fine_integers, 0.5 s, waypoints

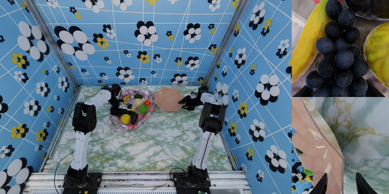R 494 -327 51, 33 61 -72, -36 -63 -69, 46. L 451 146 28, 2 -19 -98, -99 13 -5, 81. Camera -116 -48 888, 64 0 -77, 0 -100 0
49398,-32678,5140,-23148,6059,-2279,4639,45059,14573,2796,19832,-22831,2452,8134

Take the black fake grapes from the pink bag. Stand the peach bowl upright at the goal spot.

49444,-32818,5220,-23214,6044,-2434,0,45097,14568,2693,19922,-22750,2541,1492
